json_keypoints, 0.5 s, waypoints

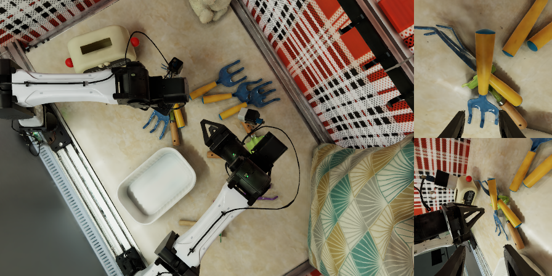R 446 -11 184, -14 86 -49, 24 -45 -86, 42. L 380 139 111, 15 7 -99, 44 -90 0, 36. Camera 401 -72 892, 3 5 -100, 85 -52 0
{"right": {"points": [463.4, -114.2, 243.0, 438.6, 2.9, 210.8, 453.4, -25.1, 157.4]}, "left": {"points": [362.6, 130.5, 229.2, 392.7, 113.9, 110.9, 367.9, 164.1, 110.7]}}

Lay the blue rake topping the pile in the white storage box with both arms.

{"right": {"points": [463.8, -113.6, 240.7, 439.4, 3.3, 207.8, 453.7, -24.8, 155.0]}, "left": {"points": [366.1, 131.2, 175.4, 395.9, 114.1, 57.1, 372.7, 164.2, 56.9]}}
